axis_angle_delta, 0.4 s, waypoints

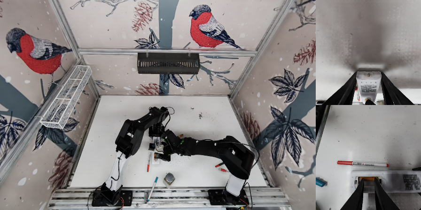R 214 75 34, 1 63 -77, 100 -3 -1, 19. L 342 75 15, -12 2 -99, -3 -100 -1, 49. Camera -99 85 884, 64 -2 -76, -1 -100 2

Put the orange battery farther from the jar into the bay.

right position: 6.4 -7.8 3.6; rotation: -0.30 0.17 -0.94 24.1; gripper: 3.9
left position: 0.6 -0.8 -0.5; rotation: -0.66 -0.62 0.42 2.7; gripper: 0.6
